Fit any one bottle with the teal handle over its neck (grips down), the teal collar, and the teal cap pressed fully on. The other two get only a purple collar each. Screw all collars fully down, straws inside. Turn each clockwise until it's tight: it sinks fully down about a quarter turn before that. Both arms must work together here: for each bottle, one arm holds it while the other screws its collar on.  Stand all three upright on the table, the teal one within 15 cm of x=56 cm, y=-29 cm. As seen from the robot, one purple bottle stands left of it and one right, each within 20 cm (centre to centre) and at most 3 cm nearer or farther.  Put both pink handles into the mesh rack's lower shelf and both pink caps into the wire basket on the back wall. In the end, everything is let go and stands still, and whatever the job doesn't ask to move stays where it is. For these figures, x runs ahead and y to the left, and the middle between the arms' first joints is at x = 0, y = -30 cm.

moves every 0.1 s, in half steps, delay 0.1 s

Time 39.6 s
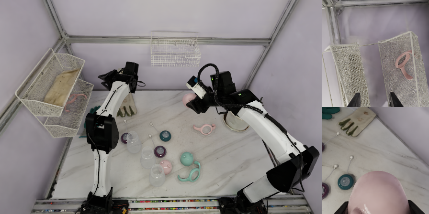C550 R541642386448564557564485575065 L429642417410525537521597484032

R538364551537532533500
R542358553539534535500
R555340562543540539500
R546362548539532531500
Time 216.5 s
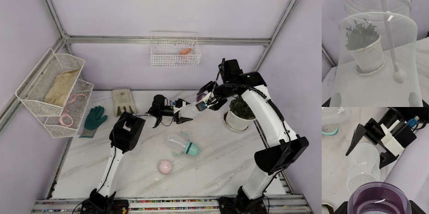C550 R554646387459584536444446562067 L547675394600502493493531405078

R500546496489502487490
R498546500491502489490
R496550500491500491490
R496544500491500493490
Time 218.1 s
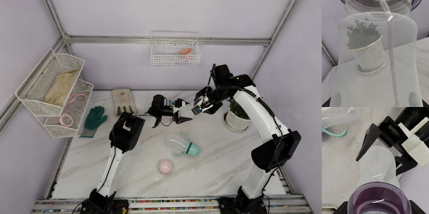C550 R553655387465588531442453566067 L547676395600502494494531405078

R496524494494498494490 L504496498
R496524494494498496490 L502496498
R496520494494498496490 L502492498
R496516494494498498490 L502488498
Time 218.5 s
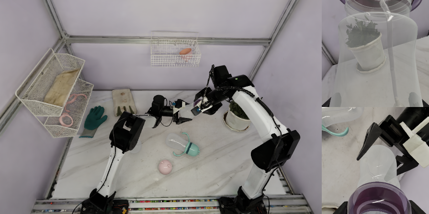C550 R554657388466589531441454567067 L547677395600503494494530405078

R495512492494498498490 L502486498
R495512492494498500490 L502486498
R495512492481530512490 L502486498
R495512492468564523490 L502486498
R495510492457592534490 L502486500
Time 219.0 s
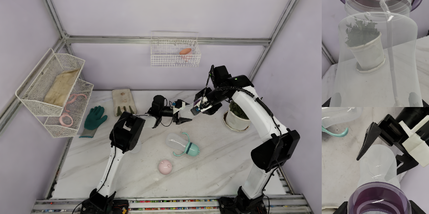C550 R554657388466589531446455571067 L547677395600503494493530405078

R497510492451606538490 L502486500
R497510492449614542490 L502486500
R497510492447618542490 L502486500
R497508492447620542490 L502486500
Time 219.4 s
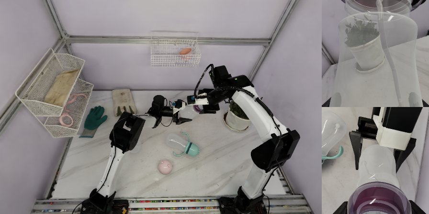C550 R553657387466589531495465594067 L547677395600503493493530405078

R499508492447620542490 L502488500
R499508492445620543490 L502488502
R499508490445620543490 L502488500
R499508490445620543490 L502488500
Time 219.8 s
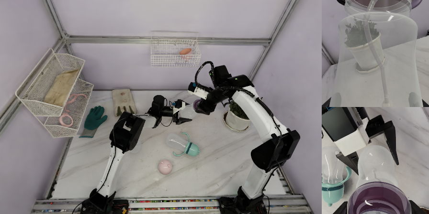C550 R552656386465588532553490584067 L547677395600503493493529405078

R501510490445620543490 L502490502
R501512490445620543490 L502492502
R499512488443622545490 L502490502
R500500500500500500490 L501488512514492497490
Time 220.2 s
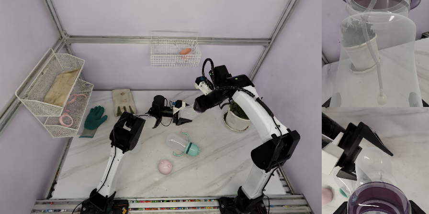C550 R552656385467589532586514549067 L547678392599503488488522403078

R500500500500500500490 L500484522522486494490
R502496502 L500482528526482494490
R500498496494508504490 L500484522524488494490
R502498496494508504490 L500484520522488496490
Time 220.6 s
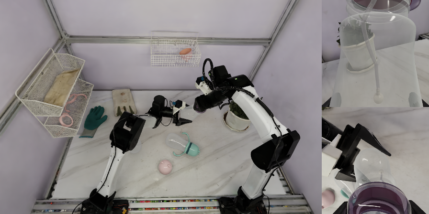C550 R552656386469589533587513548067 L547678392599503488488520403078

R502498496494508506490 L499484518522488496490
R502498494493510507490 L499486516520490496490
R502498494493510507490 L499486514518492497490
R501498492491512509490 L499488510514494497490
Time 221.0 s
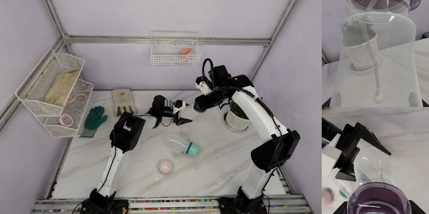C550 R553656386469589534586511550067 L547677393600503491490524403078

R499498492491512509490 L499488508512496497490
R499498492489514511490 L498490504508498497490
R497498492489514511490 L498490504508498497490
R497498492491514511490 L498490504506500498490
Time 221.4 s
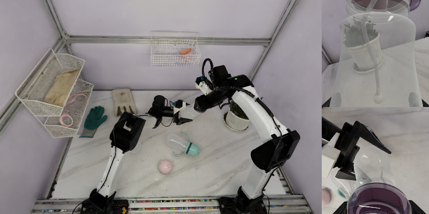C550 R553656386470589534586510550067 L547677394600503493492527404078

R495498492491512511490 L498492502
R495498492491510509490 L498492502
R495498492493510509490 L498492502
R493498493498492502490 L498494502
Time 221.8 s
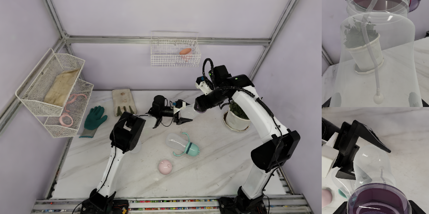C550 R553656386470589534587511549067 L547677394600502493492529404078

R494502494504474496490 L498496502
R494502494511456489490 L498496502
R494504494515442483490
R493506493511452485490 L498502494494504502490
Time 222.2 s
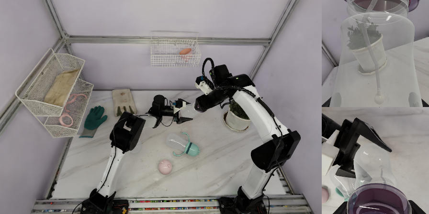C550 R554655386469589534583507556067 L547676395600501495495533406078

R495506490507462489490 L499504490490506503490
R495508490503472492490 L499508488486508503490
R495508490503476492490 L499508486484508503490
R495508490503478492490 L499508488484506503490
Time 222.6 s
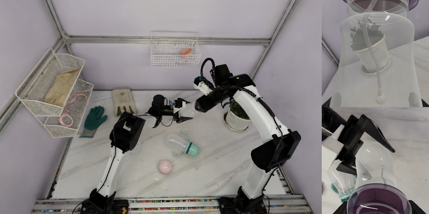C550 R553655386468589534577504563068 L547675396600501496496536407078

R497508490503480492490 L501508490486506503490
R500500500500500500490 L501508490486504503490
L501508492488504503490
L502508494490502503490
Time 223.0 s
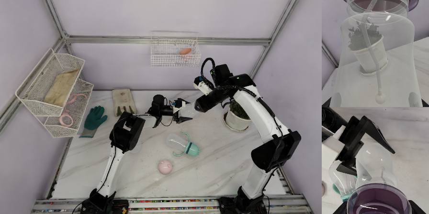C550 R553655386467588533578506562068 L547675395600501494494533406078

R500502500504492496490 L502506498494500502490
R500502500506490494490 L502506500
R500502500506488494490 L502506500
R500500500506488494490 L502504500
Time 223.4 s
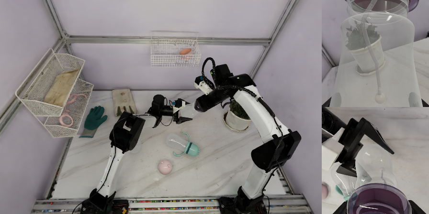C550 R553655386467588533580508559068 L547675395600501493493530405078

R500502502506488494490 L500504500
R500502500506486494490 L500504500
R500502500506486494490 L500506500
R500502500505486492490 L500506500
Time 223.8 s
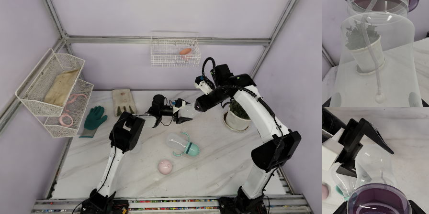C550 R553655386467588533580508559068 L547675395600502493493530405078

R500502500505486492490 L500504500
R500502500500504500490 L500506500
R500502500493524507490 L500506500
R500504500485540513490 L500506500
R498502500482552520490 L500506502
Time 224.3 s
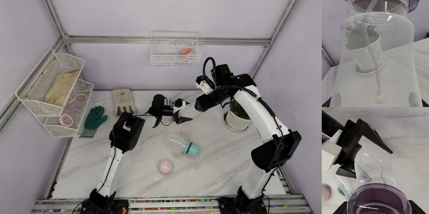C550 R553655386467588533584511553068 L547675394600502492492528404078

R496504500480558524490 L498506504
R494504500478562526490 L498504504510500499490
R500500500500500500490 L498506504510498499490
R500500500500500500490 L499502508512496497490
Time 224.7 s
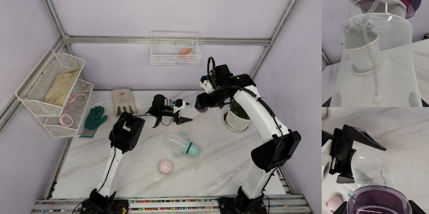C550 R554655386469589533593520532068 L547676393600502491491525404078

R498498504 L499502512512494497490
R498498504 L499502508508496497490
R498498504 L499502508506496498490
R498498504 L498504506
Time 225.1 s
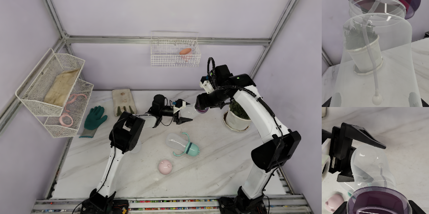C550 R554656385470590532593519533068 L547675394600502492492528404078

R498498504 L498504506
R498498504 L500504506
R498498504 L500504504
R498498504 L500504504
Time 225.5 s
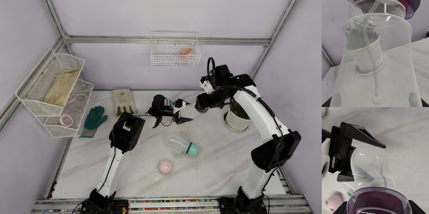C550 R554656385470590532592519533068 L547675394600502493493530405078

R498496504508484495490 L500504504
R498496504513466489490 L500504504
R498498504519450482490 L500504502
R496500500522436476490 L500508496494504502490
